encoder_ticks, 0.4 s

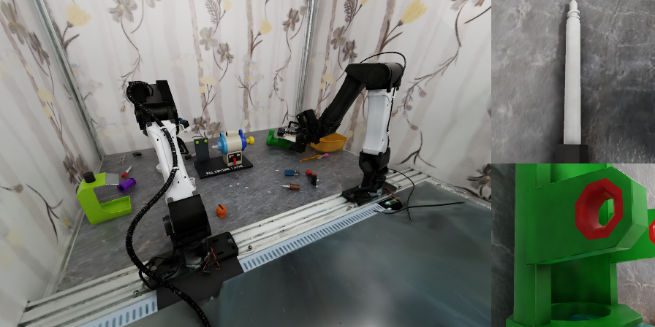R joints 10 100 34 30 16 -50, 410 -280 37, 81 -15 -57, 41 -56 72, 56. L joints 4 138 111 -46 41 62, 528 237 47, 26 -61 -74, -92 -40 1, 36. Camera -328 326 430, 80 -37 -48, -42 -91 0
2159,3187,2430,2391,2235,1482,56,2097,3613,3315,1521,2510,2758,36

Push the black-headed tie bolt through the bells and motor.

2159,3187,2430,2391,2235,1482,15,2087,3636,3298,1571,2500,2746,36
